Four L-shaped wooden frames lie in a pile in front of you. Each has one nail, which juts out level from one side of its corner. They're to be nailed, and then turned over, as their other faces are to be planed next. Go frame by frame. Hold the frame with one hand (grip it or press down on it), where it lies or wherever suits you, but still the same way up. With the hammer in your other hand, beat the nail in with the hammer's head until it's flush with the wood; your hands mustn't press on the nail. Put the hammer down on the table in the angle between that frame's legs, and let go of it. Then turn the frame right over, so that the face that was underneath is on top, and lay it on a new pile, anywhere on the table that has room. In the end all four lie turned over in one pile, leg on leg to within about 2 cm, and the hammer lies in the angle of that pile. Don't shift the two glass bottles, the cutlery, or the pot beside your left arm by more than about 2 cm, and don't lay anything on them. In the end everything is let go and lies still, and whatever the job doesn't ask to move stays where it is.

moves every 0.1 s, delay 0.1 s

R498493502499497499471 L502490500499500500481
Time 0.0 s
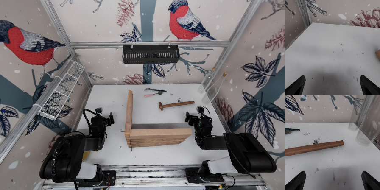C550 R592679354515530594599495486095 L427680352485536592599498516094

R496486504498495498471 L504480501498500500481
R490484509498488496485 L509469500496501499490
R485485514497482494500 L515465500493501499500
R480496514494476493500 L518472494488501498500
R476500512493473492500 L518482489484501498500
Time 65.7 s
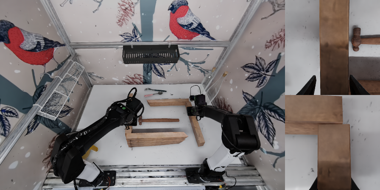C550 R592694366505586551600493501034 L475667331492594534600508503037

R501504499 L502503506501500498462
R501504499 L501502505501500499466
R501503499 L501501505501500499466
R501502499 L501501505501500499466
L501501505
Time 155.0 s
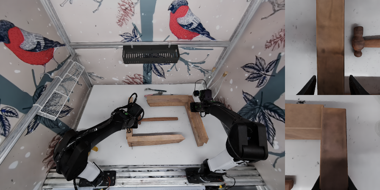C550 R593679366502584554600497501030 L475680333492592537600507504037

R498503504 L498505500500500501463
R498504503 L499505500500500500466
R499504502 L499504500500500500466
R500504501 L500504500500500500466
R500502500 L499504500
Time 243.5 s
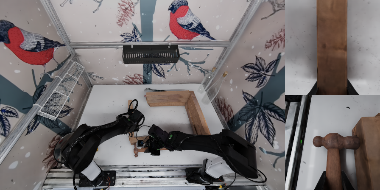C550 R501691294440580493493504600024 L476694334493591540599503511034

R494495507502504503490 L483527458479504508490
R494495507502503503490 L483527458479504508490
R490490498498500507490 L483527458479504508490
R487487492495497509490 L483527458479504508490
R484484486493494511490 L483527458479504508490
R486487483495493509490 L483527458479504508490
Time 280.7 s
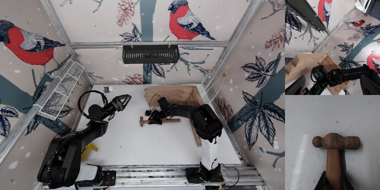C550 R509698345430571494494502600024 L478624349582478554525431433094

R499479501500500500476
R499460501
R504448502500506500490
R507437505503511501490
R511442509505518503490
R514455510505523504490
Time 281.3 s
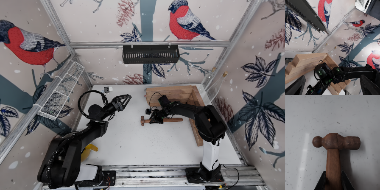C550 R511688344433574497501504600024 L478624349582478554525431433094

R519473510503527503490
R518480514504529503490
R516477519507530504490
R514469524510530506490
R514465527512531507490
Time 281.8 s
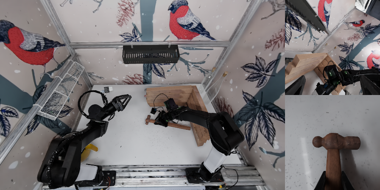C550 R522690341439578514532509594024 L478624349582478554525431433094

R516465528512531506490
R518467528512531506490
R519468528512531506490
R521468528513532506490
R522467528513532505490
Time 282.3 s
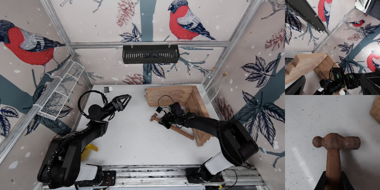C550 R530689342449580532560506580024 L478624349582478554525431433094

R522466528514532505490
R523465529514532505490
R523466528515532506490
R524467528515533505490
R525467528515533505490
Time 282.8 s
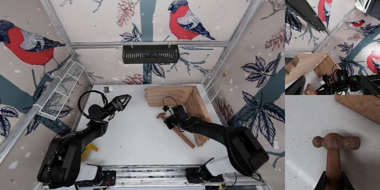C550 R542689344468581549585502552024 L478624349582478554525431433094

R526466530515533505490
R525465533515533505490
R526466536515533505490
R530468537515530504490
R534471537515526504490
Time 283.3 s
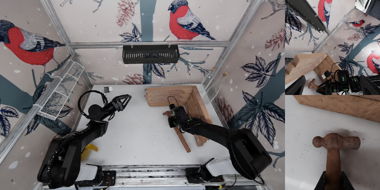C550 R551689347487580559598499522024 L478624349582478554525431433094

R529482533514519503490
R519492529514513503490
R508492524514507503490
R503495521513505503490
R501491523514504503490
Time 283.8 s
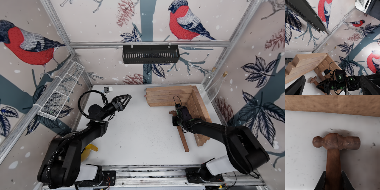C550 R560694349496581559600498509024 L478624349582478554525431433094

R500487525515504504490
R500487524515504504490
R500487522514504503490
R500489520513503502490
R501490518511503502490
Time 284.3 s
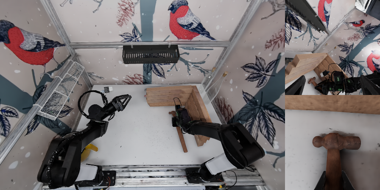C550 R560697351495577563600500508024 L478624349582478554525431433094

R502492516510503501490
R502494514509503501490
R502496512508503501490
R503496511507503500490
R503495509506503500490
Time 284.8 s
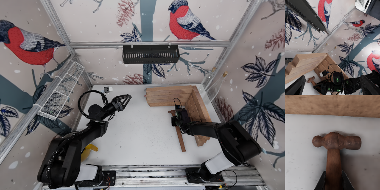C550 R559698353494575566600501508024 L478624349582478554525431433094

R504495508505503499490
R504494507505503499490
R504494507504503499490
R504494507504503499490
R504494507504503499490
R504494507504503499490
R504494506504503500490
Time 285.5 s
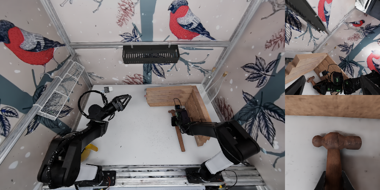C550 R560698354494574567600501508024 L478624349582478554525431433094

R503494506504503500490
R503495505503502500490
R502495505503502500490
R501495504503501501490
R499495504
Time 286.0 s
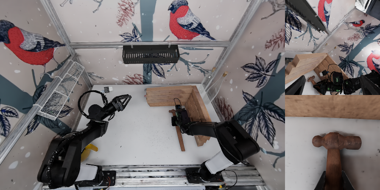C550 R561698354497573568600499505024 L478624349582478554525431433094

R498495504
R498495503
R498495503
R497495503
R497495503
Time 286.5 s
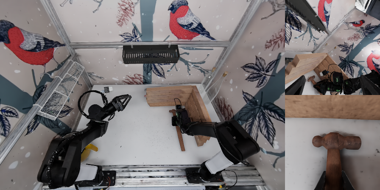C550 R561698354497573568600499505024 L478624349582478554525431433094

R497496502
R498497502
R498498501
R498498500
R498498500
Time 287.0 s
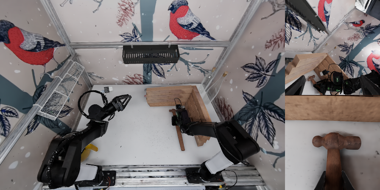C550 R561697355496572570600500505024 L478624349582478554525431433094

R498499500
R498499500
R499501500
R499503500
R499502500500500500528
R499501500500500500528
R500502499499500499524
R503506494496500498500
R504496492494500497500
R504484491494500497500
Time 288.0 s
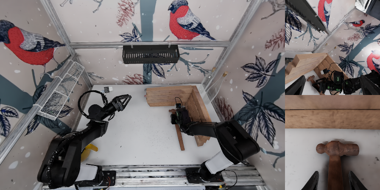C550 R560694358495567574600502505051 L478624349582478554525431433094

R501473490493500497500
R499473487491500496500
R494481482488500495500
R488489478486500494500
R493505477485500494500
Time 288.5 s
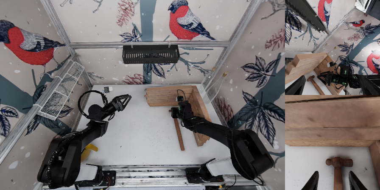C550 R557675361493562578600504506051 L478624349582478554525431433094

R501516479485501494500
R509524480486502494500
R509523482487502494500
R507520485489502495500
R506518486490501496500
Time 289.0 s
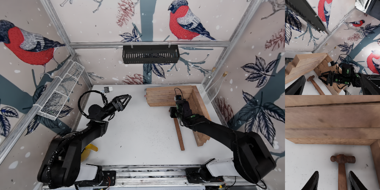C550 R554673359494566575600503506051 L478624349582478554525431433094

R504516488491501496500
R503513490493500497500
R502510493495500497500
R502508496496500498500
R501506498
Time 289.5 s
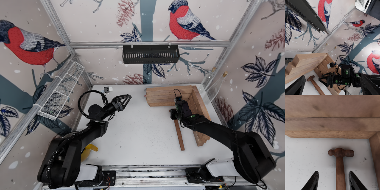C550 R556676356496571571600501505051 L478624349582478554525431433094

R500504499
hold
hold
hold
hold
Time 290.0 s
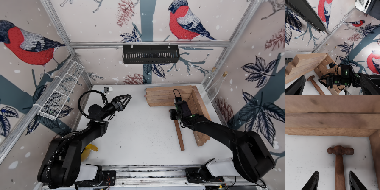C550 R556677355497572569600500505051 L478624349582478554525431433094

hold
hold
hold
hold
hold
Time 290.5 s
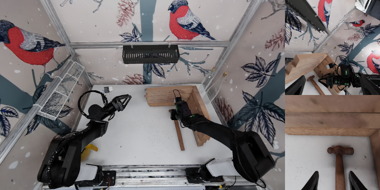C550 R556677355497572569600500505051 L478624349582478554525431433094

hold
hold
hold
hold
